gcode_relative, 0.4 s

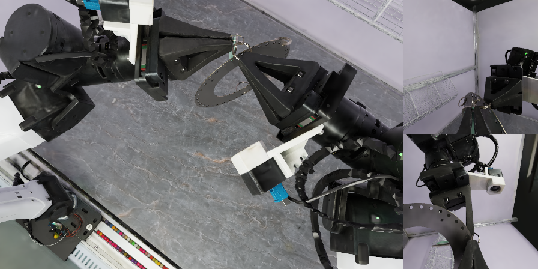R 333 58 472, -3 99 15, 8 -14 99, 2. L 337 102 470, 56 -79 26, -81 -59 -3, 2. Camera 169 7 769, 22 16 -96, 58 -81 0

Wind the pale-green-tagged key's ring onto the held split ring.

T1 G91 G1 X-0.6 Y0.4 Z-0.1 A-0.2 B0.1 C0.2 S0.0
T2 G91 G1 X-0.3 Y-0.9 Z-0.8 A-0.1 B0.2 C0.0 S0.0
